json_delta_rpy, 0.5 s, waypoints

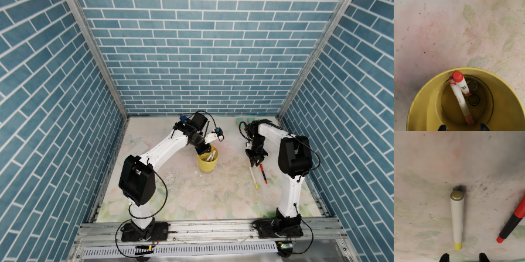R 303 -254 65, -39 -4 -92, 9 -100 0, 23. L 332 11 189, 18 -50 -85, -94 -33 -1, 26. Camera -121 89 876, 64 -3 -77, -2 -100 1

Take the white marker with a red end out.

{"right": {"position": {"x": 0.4, "y": -0.4, "z": 0.2}, "rotation": {"roll": 0.0, "pitch": -0.1, "yaw": -0.1}, "grip": 0.26}, "left": {"position": {"x": 11.1, "y": -27.2, "z": -27.9}, "rotation": {"roll": -3.7, "pitch": 3.4, "yaw": 10.2}}}
